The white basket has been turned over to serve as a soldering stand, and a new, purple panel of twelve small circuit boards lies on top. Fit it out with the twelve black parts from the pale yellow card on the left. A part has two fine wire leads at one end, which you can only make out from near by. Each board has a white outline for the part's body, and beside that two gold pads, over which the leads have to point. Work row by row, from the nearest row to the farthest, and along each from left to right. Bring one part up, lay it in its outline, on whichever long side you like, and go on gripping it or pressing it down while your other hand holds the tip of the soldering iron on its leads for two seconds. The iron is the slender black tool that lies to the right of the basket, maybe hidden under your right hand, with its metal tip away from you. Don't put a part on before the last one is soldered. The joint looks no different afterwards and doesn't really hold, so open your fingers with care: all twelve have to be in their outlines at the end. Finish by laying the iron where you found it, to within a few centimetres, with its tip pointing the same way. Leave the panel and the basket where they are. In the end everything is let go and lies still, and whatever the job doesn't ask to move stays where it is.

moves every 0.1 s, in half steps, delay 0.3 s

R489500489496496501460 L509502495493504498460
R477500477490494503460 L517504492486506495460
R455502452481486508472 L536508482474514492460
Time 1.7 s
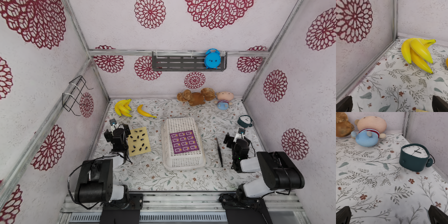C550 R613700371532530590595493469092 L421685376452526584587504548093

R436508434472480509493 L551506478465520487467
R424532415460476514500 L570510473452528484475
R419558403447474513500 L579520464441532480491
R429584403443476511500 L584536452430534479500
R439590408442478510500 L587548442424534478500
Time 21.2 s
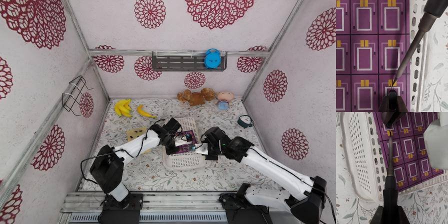C550 R547678336467587537503461592015 L516690340541591508518501402013

R523476497 L503476508
R532468493 L505468509
R550458496 L505452514505496496500
R560452496 L504440518506496495500
R569458497 L477434533506490495500
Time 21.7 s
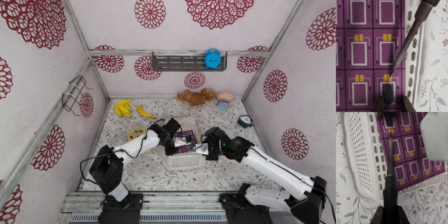C550 R549678336469588537503462592015 L515690339539592506518499402022

R570466496497492502490 L448438548506484495500
R562474492497490502490 L413454570505480496500
R553476489497488502490 L396468581505480496500
R533476487498486504490 L387490586505482496500
R523476487498486504490 L388502584505484496500
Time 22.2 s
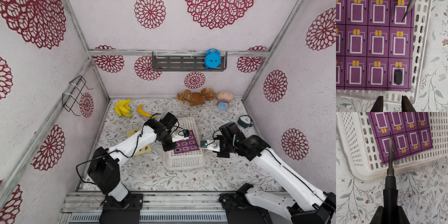C550 R564673338470587539508461592015 L507681345539592510526499403022

R509480488498488504490 L392520582506486498500
R500482487500490503490 L395536580505486496500
R496484488501492504490 L395560577503486498500
R495484491501494504490 L395576577503486498500
R495484491499494506490 L405584574504488499500
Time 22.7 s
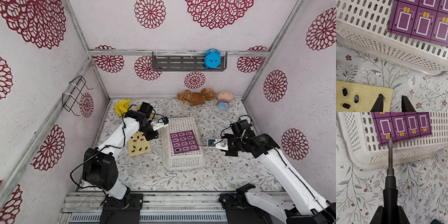C550 R569671338470588538505462592015 L481682360536592517544499410022

R495484491499496506490 L412582576506488498500
R497486492 L434580572509490498500
R499490496 L449580568510490497500
R500496497 L477576556510492497500
L494570551510494497500
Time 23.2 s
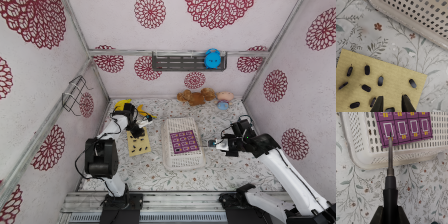C550 R569670337467587537503462592015 L460697371533593519557497418022

L505554542509498498500
L508542537509498498500
L508526529506498498500
L504518522506496498500
L504514518
